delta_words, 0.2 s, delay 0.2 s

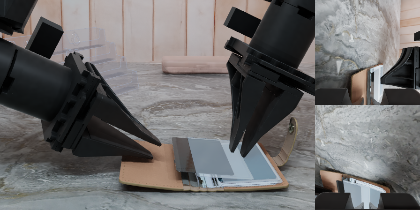R 88 163 402, -41 91 -2, 91 41 1, 10. L -11 161 390, 81 48 35, 50 -87 3, 14. Camera 187, 0 29 96, 100 0 0

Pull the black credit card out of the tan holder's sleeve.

R right 4 down 3 near 4 ccw 1 tipright 1 open 1 L right 2 up 3 away 3 tipaway 1 ccw 1 tipright 1 open 1
